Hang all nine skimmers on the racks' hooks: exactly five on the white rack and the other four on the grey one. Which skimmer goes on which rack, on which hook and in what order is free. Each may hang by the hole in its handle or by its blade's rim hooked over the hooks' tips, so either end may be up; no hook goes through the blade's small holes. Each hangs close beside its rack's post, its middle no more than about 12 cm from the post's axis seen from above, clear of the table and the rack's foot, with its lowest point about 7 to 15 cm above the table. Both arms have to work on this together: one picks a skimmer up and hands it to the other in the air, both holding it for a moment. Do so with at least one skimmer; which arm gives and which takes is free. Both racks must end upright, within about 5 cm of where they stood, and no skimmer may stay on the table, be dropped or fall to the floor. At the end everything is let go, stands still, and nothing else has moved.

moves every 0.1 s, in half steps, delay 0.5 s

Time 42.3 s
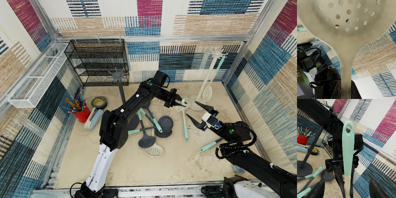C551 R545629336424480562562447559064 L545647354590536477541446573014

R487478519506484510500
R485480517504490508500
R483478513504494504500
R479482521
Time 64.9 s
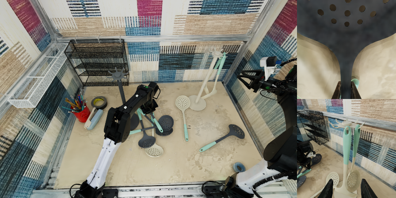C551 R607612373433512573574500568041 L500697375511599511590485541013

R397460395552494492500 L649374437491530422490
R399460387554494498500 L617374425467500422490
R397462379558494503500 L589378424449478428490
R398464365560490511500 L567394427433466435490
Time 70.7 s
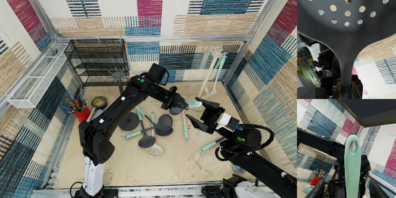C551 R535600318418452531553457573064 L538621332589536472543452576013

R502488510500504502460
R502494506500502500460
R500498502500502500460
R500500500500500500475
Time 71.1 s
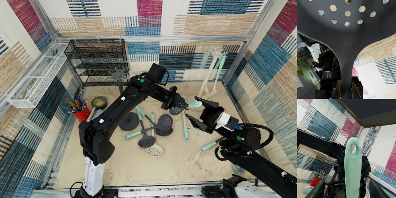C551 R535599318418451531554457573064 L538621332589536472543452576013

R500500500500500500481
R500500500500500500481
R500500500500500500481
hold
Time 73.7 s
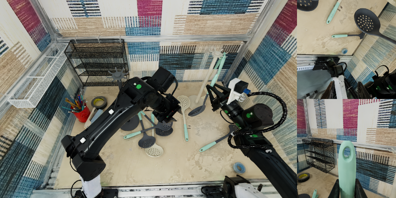C551 R562603349453480586588500548020 L526624321562578510566441547035

R561474575484534489490 L365484572522480465500
R537506572490520494490 L367478560539480472500
R523538565490512496490 L368468552555480476500
R510536538494504498490 L370466540563480485500
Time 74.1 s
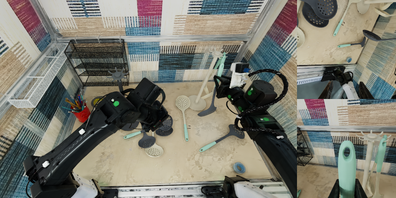C551 R574603363481510598598506519020 L510622318559576527564435541038

R505512520 L368466536566480491500
R504488506508500500490 L378472533562482499500
R504478502510500500490 L387476531558482503500
R502478502510498500490 L405486522548484508500
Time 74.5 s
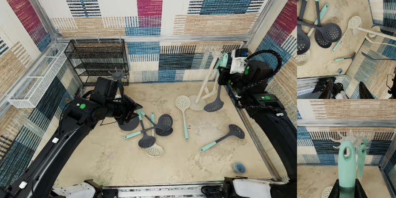C551 R582603375499524597600502501020 L484624331562566544545425549038

R502478502510498500490 L415496512538484510500
R500480502510498502490 L452490504528492509500
R500482502510498502490 L480482499522500507500
R498486500508498502490 L500478498518504505500
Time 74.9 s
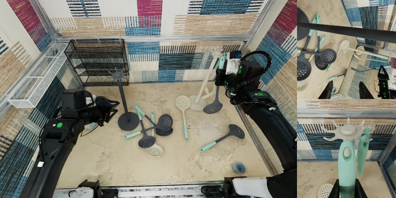C551 R583609378501529596600500499020 L461625337554550568534413537038

R498492498 L502480496516504505500
L502484496512504505500
R498502496 L502486494512504505500
R498502496 L502488496510504502500
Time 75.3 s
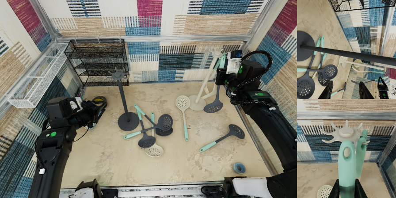C551 R584608379502527596600500498020 L447627340544542579532410530038

L502494498506502502500
L500496500
hold
hold
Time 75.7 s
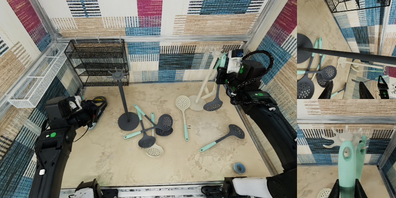C551 R584607379501524597600500498020 L447626340545540580533409526038

hold
R500504508500500496490
R499508516502498494490
R499512522502498494490
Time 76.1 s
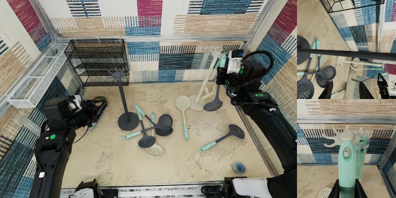C551 R583606379501524597600500499020 L448624339546537581535409522038

R499520526
R499528530
R501534532
R501536532496500496490
R501534532
R493530528496490498490
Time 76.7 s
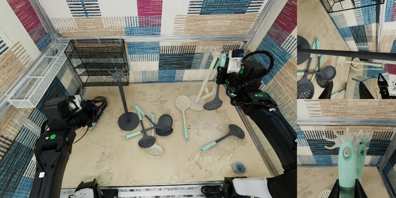C551 R583606379501522598600500499020 L448624339546537581535409522038

R483528525496480498490
R487524519498472498490
R493520516498470496490
R497520514500468496490
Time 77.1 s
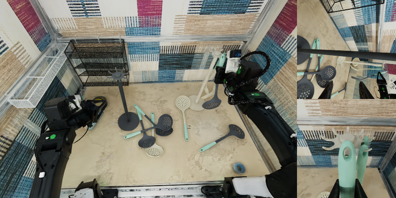C551 R583608382501522598600500499020 L448624339546537581535409522038

R497520514500466496490
R495520514500464498490
R493520514498464498490
R495520512498464498490
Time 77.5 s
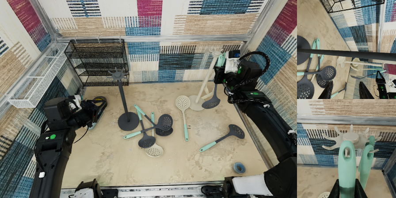C551 R583609384493521597600501507020 L448624339546537581535409522038

R493516512500464498490
R495506512502464498490
R495498512506462500490
R497496512506462500490
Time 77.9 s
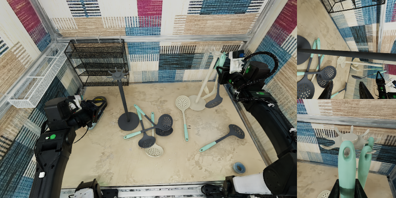C551 R585610384480520596598501520020 L448624339546538581535409523038

R498498510506462500490
R498498510504460500490
R498498510504460500490
R498502510504458500490
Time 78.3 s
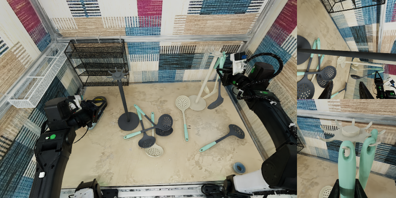C551 R587613385466520592594502534020 L448625339546538581535409523038

R498508508500458502490
R500514508498466502490
R502516510496474502490
R502514510496482502490
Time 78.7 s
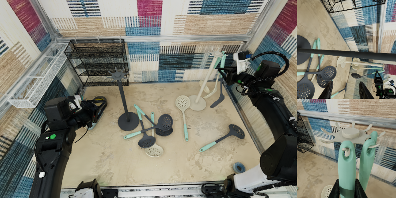C551 R589612386452517586587502548020 L447625339546538581535409523038

R505514514496486502490
R509514516496490502490
R509514514496492502490
R505514512496494500490
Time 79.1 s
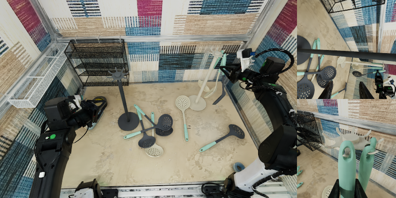C551 R590611387439514578579501562020 L447624339546538581535409523038

R502514510496496500490
R500514508494496500490
R500514508494496502490
R500514508494496502490
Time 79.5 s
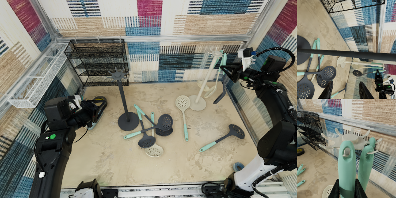C551 R591611388434513574575500566020 L447624339546538581535409523038

R500514508
R500512506
R500508502
hold
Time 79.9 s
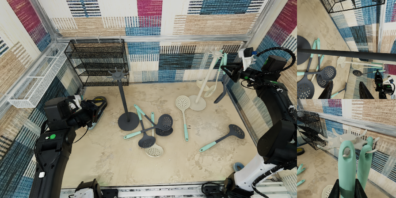C551 R592611389434513574574500567020 L447624339546538581535409523038

hold
hold
hold
hold
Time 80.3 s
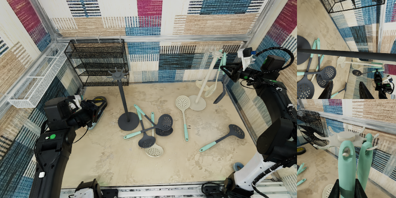C551 R592612390433514572573502568020 L447624339546538581535409523038

R500500500500500500515
R500500500500500500515
R507502484498496500514
R513504469496492502500
R527516443486494503500
R537522426478498505500
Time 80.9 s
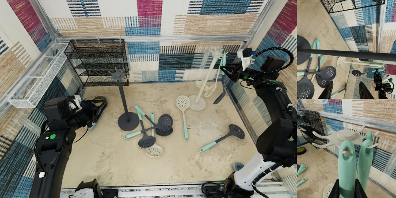C551 R592612390432515572573503568020 L447624339546538581535409523038

R491534422468494505500
R437542421462488504500
R387558429456480502500
R359576434450476498500
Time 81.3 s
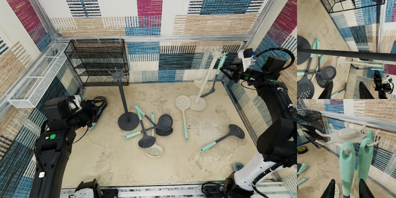C551 R593613388431515571572503569034 L447624339546538581535409523038

R359590438446476490500
R369598436447478484500
R377600436451476474500
R383602439453474466500
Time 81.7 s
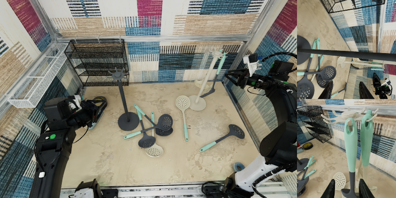C551 R594617380430523567571513570034 L447624339546538581535409523038

R384604445460470456500
R390608453466468450500
R394610455474464445500
R396610453481462443500
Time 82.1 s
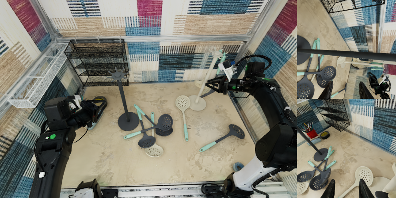C551 R570627373421538548559526576034 L447624339546538581535409523038

R398606451489458441500
R400602450493456442500
R402600448501452440500
R406598448507452440500
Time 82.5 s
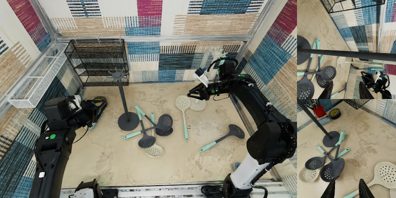C551 R548639366423559525549528582034 L447624339546538581535409523038

R408598446513450443500
R408598448517448443500
R408594452522448447500
R408592452526450449500
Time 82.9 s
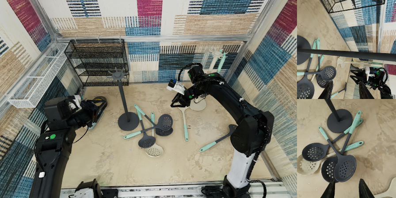C551 R526652359437578506533520592034 L447624339546538581535409523038

R420586452526454455500
R428578457526458459500
R442566461521466467500
R452560464517472473500
